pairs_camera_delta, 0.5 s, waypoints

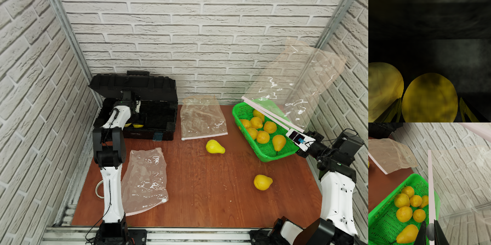R 421 40 760, -39 -51 77, 51 -81 -28, 10. L -260 -8 1088, 2 24 97, 100 5 -4, 74. Camera 895, 1 -63 -78

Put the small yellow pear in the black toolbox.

R: position x=+0 y=+0 z=+0 rotation rx=+0.1 ry=+0.0 rz=+0.0 grip=-10 | L: position x=+0 y=-27 z=-80 rotation rx=+15.7 ry=+0.4 rz=-0.2 grip=+1
